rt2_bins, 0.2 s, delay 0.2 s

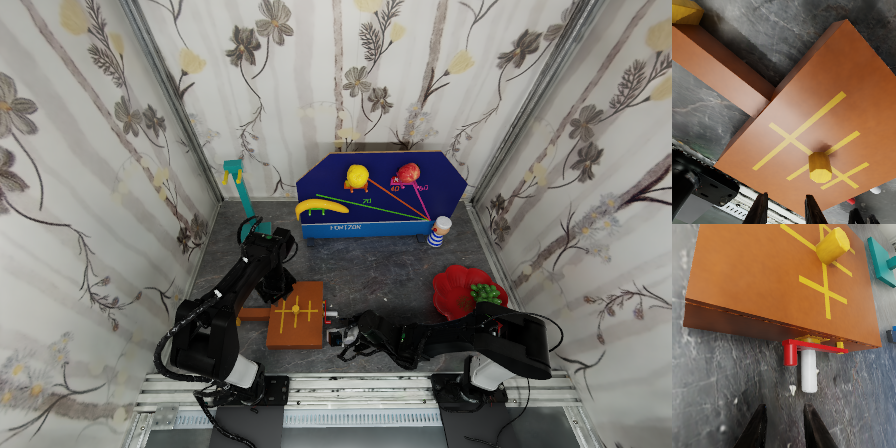R 170 47 48, 44 64 -62, 81 0 58, 24. L 219 239 129, -13 -1 -99, 64 -76 -7, 25. Camera -119 86 912, 63 -2 -78, -1 -100 1

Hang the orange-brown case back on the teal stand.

0 128 128 128 128 128 128 190 128 121 127 128 125 101 125
